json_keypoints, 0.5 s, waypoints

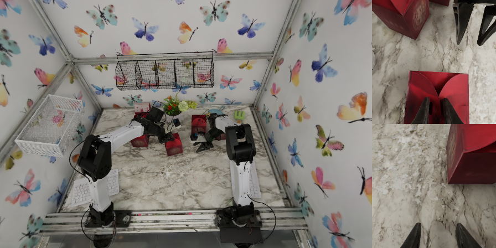R 356 -124 52, -21 66 -72, 95 31 1, 46. L 383 18 120, 21 -54 -82, -94 -35 -1, 21. Camera -147 -82 893, 63 2 -78, 0 -100 -3
{"right": {"points": [380.8, -202.6, 139.3, 324.9, -133.7, 52.1, 387.4, -113.6, 52.6]}, "left": {"points": [358.2, 82.4, 217.6, 364.4, 10.7, 119.4, 402.5, 25.1, 119.8]}}

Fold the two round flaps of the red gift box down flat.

{"right": {"points": [380.6, -202.6, 139.5, 324.7, -133.7, 52.3, 387.0, -113.7, 52.8]}, "left": {"points": [357.6, 84.3, 212.6, 362.3, 13.7, 113.5, 400.4, 28.3, 113.4]}}
